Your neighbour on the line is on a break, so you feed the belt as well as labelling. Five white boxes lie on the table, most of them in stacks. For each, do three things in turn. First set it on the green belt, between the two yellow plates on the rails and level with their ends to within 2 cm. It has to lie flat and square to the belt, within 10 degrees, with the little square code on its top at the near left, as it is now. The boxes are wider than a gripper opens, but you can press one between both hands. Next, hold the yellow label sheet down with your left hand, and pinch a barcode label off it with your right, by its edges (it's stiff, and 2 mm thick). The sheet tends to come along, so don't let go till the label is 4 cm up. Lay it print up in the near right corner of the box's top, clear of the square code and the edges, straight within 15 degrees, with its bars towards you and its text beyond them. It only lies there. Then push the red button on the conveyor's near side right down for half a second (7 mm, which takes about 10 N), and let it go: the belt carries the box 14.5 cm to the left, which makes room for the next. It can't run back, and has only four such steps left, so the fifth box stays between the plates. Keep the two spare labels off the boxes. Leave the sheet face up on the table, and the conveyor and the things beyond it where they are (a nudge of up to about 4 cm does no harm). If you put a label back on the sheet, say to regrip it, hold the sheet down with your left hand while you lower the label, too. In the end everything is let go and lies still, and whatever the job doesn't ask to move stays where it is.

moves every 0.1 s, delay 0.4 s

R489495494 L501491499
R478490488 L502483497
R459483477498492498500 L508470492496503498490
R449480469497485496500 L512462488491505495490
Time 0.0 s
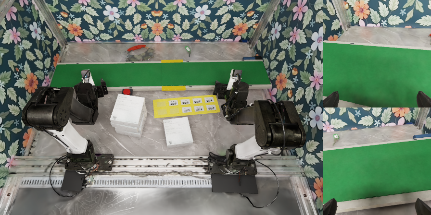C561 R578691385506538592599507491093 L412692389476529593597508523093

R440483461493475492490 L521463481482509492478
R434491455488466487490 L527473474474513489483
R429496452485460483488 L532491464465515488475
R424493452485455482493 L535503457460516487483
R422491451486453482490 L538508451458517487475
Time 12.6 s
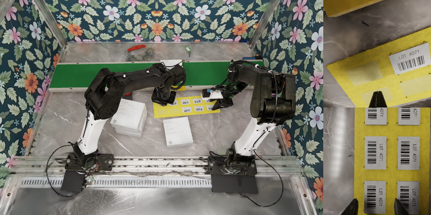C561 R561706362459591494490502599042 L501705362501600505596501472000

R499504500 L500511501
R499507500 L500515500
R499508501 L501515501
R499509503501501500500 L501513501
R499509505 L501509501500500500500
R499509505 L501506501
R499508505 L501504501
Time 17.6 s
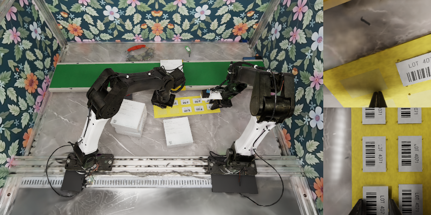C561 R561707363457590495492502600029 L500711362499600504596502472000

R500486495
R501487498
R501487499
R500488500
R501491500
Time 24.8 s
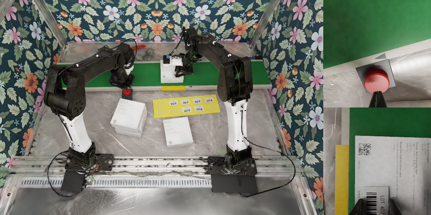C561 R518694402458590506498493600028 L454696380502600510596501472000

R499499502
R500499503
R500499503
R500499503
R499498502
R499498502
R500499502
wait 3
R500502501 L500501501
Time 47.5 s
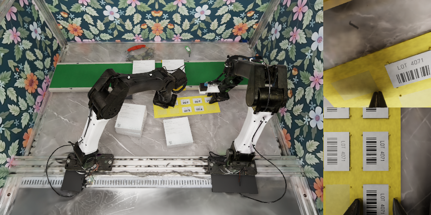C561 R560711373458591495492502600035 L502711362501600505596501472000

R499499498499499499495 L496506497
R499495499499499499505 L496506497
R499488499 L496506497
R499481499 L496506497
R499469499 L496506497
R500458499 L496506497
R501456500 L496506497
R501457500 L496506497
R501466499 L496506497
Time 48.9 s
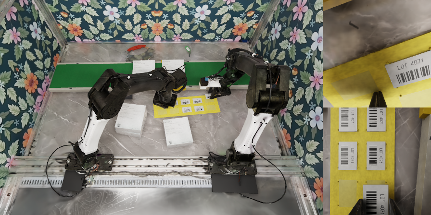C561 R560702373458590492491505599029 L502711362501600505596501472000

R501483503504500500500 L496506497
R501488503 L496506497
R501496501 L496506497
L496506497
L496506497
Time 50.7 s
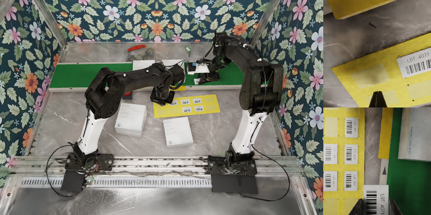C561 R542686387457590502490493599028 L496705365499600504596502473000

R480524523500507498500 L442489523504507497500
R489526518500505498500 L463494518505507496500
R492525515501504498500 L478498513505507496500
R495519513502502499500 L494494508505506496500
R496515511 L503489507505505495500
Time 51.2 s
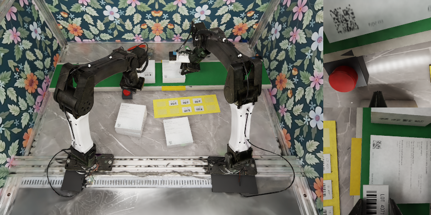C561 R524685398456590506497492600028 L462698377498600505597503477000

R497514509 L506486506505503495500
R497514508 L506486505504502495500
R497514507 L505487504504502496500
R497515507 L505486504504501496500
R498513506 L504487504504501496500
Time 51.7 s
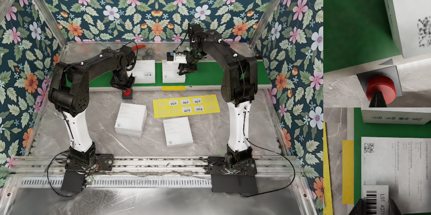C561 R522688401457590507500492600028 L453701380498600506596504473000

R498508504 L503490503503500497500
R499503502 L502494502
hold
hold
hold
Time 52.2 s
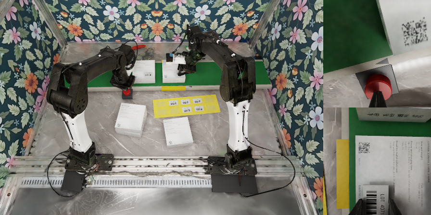C561 R521692402458590507500492600028 L454698381501600509596502471000

hold
hold
hold
hold
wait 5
R500502498
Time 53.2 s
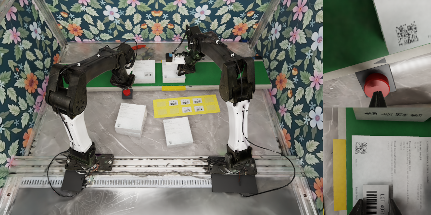C561 R521692403458590508500491600029 L454697381502600510596501471000

R500504497
R500503497500500500514
R499499500501500500508
R498496502502500501516
R499496500501500500509
R500486500501500500511
R502477499500500500505
R503471499500500500506
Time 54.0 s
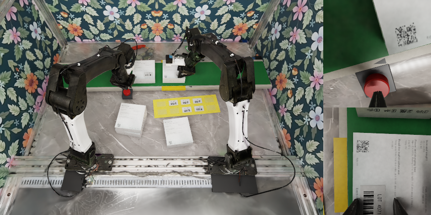C561 R521694402458591507500493600040 L454697381502599510596501471000

R503469500
R503478500
R503486499
R503490500
R502490502
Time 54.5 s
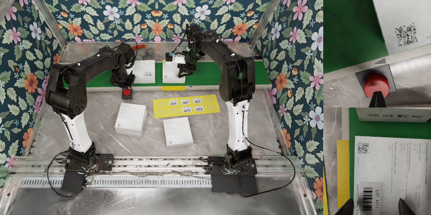C561 R521690402458591507500493600053 L454697381502599510596501471000

R501489503
R501489504503500501500
R501490504503500501500
R501492503
R501494502
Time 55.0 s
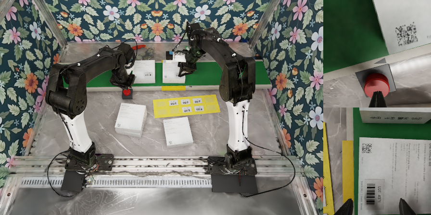C561 R522688401459591505500494600054 L454697381502600510596501471000

R500494501
R500495500
R500495500
R500495500
R500496500
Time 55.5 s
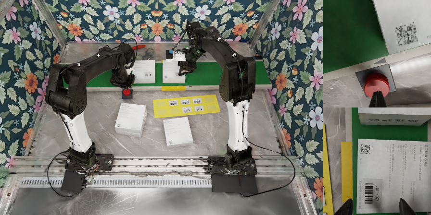C561 R521687402459591506500493600054 L454697381502600510596501471000

hold
hold
hold
hold
hold
hold
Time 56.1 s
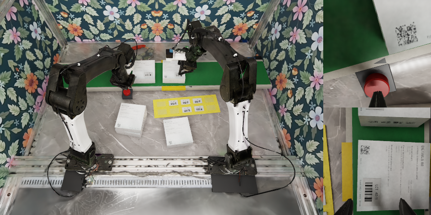C561 R521685402458591507500492600054 L454697381502600510596501471000

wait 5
L500507500
L500513501
L499518500
L499522497499500500500
L497521493497500501500
L497519492496500501500
L496520489495500502500
L495524487493500502500
L494528484491500503500
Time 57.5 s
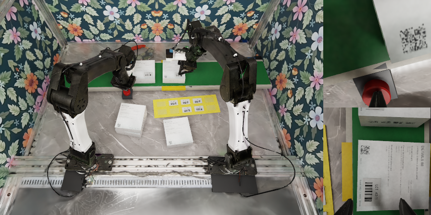C561 R521685402458591507500492600054 L454701382502600509596501471000

L493532481490500503500
L492534478489500504500
L491533475488500504500
L490537473486500505500
L489541470485500505500
L489540470485500505500
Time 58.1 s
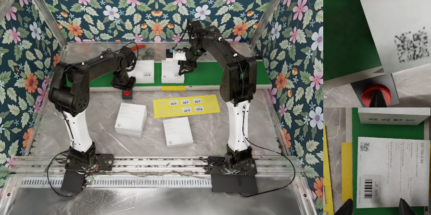C561 R521685402458591508500492600054 L454703381502600508596501471000

L489540470485500505500
L489540470485500505500
L489540470485500505500
L489540470485500505500
L489540470485500505500
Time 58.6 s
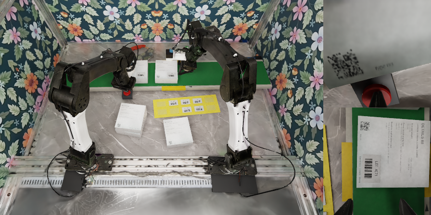C561 R521685402458591507500492600054 L454703381502600508596501471000

L489540470485500505500
L489540470485500505500
L489540470485500505500
L489540470485500505500
L489540470485500505500
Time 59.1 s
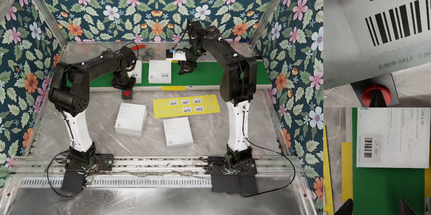C561 R521685402458591507500492600054 L454703381502600508596501471000

L489540470485500505500
L489540470485500505500
R494499489 L494512485494500502500
R488497478 L500484501503500499500
R478495460500502504500 L499476501
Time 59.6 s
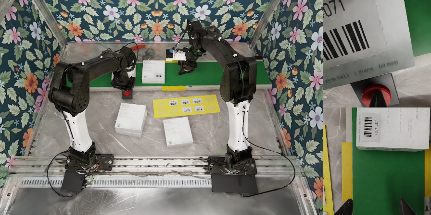C561 R521685402458591507500492600054 L454703381502600508596501471000

R466487449502503508500 L500468501
R457485440503505513500 L496462490504499498500
R452484439504507517500 L493459478505498496500
R449488439503509520500 L487457458511494490500
R447490440502510521500 L483461443516490484500
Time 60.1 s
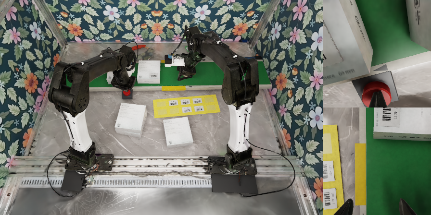C561 R519688392459591503499496600054 L454700382502600508596501471000

R446490442502510522500 L482472437518488480500
R446489444502511522500 L487476446522487477500
R450488453502511520500 L493489461520489479500
R455488462502511517500 L497500469517491482500
R464489479503511513500 L501508484512495488500
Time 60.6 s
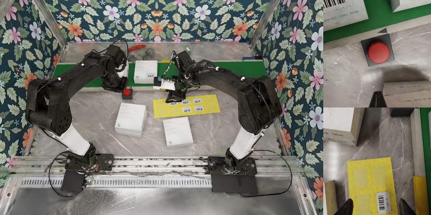C561 R503688360447585505503496600054 L449687368510598518597494478000

R472491488503510509500 L503512494508498492500
R482490500503509507500 L504507504506500495500
R488490506503507506500 L504502506505500497500
R492490508503506505500 L503498506505500498500
R494491507502504504500 L503499505504501498500
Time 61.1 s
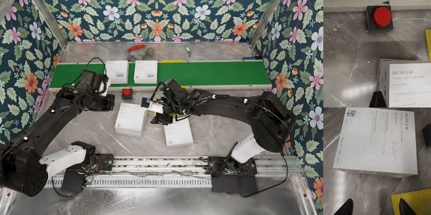C561 R488690338435576507507497600054 L444686350525589538597478488000

R494491506502503504500 L503499504504501498500
R494492505502503503500 L503499503504501498500
R495492504502502503500 L502500502503501499500
R496494503502501502500
R497495501
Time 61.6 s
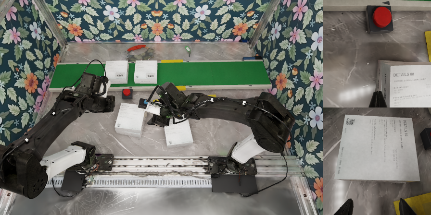C561 R486689338433574511512496599054 L444687351527588539596476489000

R498497500
R499498500
hold
hold
hold
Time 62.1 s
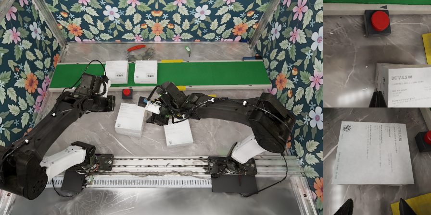C561 R485688339432572514514495599054 L445687352528586542596475488000

hold
hold
hold
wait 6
R498509500 L501509499
R497517500 L502517500
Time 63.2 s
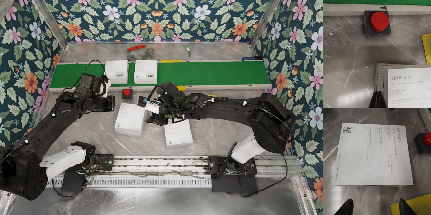C561 R484687339432572514514495599054 L445687352528586542596475488000

R495524501 L503523501
R495534500 L505523504
R496539498498500498500 L506521507
R496538497 L506519508503499499500
R495527498 L507511509503498499500
R494519499 L507504509503498499500
R495514499 L507498509503498500500
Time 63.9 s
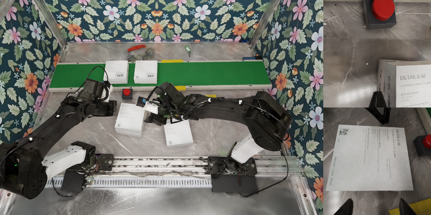C561 R482690340431570514514494599054 L445695350528588539596475487000

R495513499 L506498507503497500500
R494512500499500499500 L506498506502498500500
R492509500499500500500 L507498505502499498500
R488504501500500503500 L509497505501500497500
R485499501501499505500 L513495505502501495500
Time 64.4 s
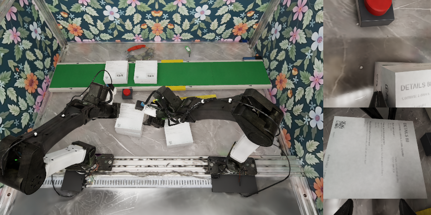C561 R480695340430570514513494599054 L448699350530587539595474485000

R481494501502498507500 L517493504502503494500
R477489502503498508500 L521491504502504492500
R477489502503498508500 L521491504502504492500
R478489502503498508500 L520491504501504491500
R478489502503498509500 L520491504501504491500
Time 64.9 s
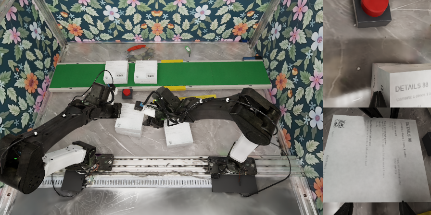C561 R479696340430571514513494599054 L449699350530587540596474485000

R478489502503498509500 L520491504501504491500
R478488502503498509500 L520491504501504491500
R478488502503498509500 L520491504502504491500
R478488502503498509500 L520491504502504491500
R478488501503498509500 L520491504501504491500
R485495501501499506500 L513494504501502494500
R492502500500500503500 L506496505501500496500
R498506499499500501500 L501497505501498498500
R504510498499501499500 L497498505501497500500
R506513498 L497498505
R509517498 L499498505
R508519498 L499498504
R505519498 L499498504
R501515499 L499498504
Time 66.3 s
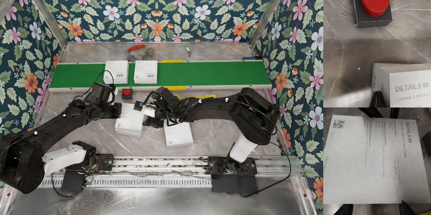C561 R479697340431571514513494599054 L449699350528587540596475485000

R499514499 L499498504
R499515499 L499498504
R498514500498500498500 L500498504
R496512500 L503498504501500498500
R493509501499500501500 L506497503501501497500
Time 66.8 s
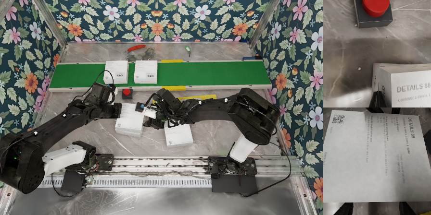C561 R480698339430570514513493599054 L449699350528587540596475486000

R489504501500499503500 L511496502501502496500
R486500501501499504500 L515494501501504494500
R482495501501498506500 L519493500501505493500
R478490502502498508500 L523491500501507491500
R478490501502498508500 L522491500501507491500
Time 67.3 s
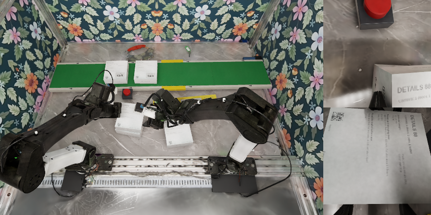C561 R479699340430570514513494599054 L449699351528587541596475487000

R479490501502498508500 L522491500501507492500
R479489501502498508500 L522491500501507492500
R479489501502498508500 L522491500501507492500
R479489501502498508500 L522490500501507491500
R479489501502498509500 L522490500501507491500
